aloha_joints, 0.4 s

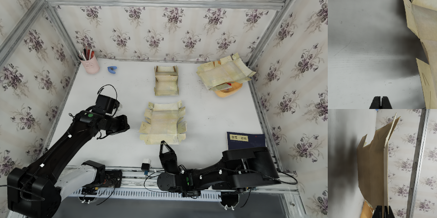R joints 94 100 30 41 76 -67, 133 16 119, 95 30 -8, 5 9 99, 2. L joints -16 62 42 -47 19 -29, 211 183 110, 28 -40 -87, 9 -89 44, 0. Camera -118 15 832, 51 0 -86, 2 -100 1
[-0.286, 1.076, 0.732, -0.819, 0.332, -0.505, 0.00, 1.643, 1.740, 0.523, 0.719, 1.324, -1.162, 0.02]

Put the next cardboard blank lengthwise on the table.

[-0.286, 1.076, 0.732, -0.819, 0.332, -0.505, 0.00, 1.597, 1.704, 0.708, -0.116, 0.926, -0.376, 0.00]
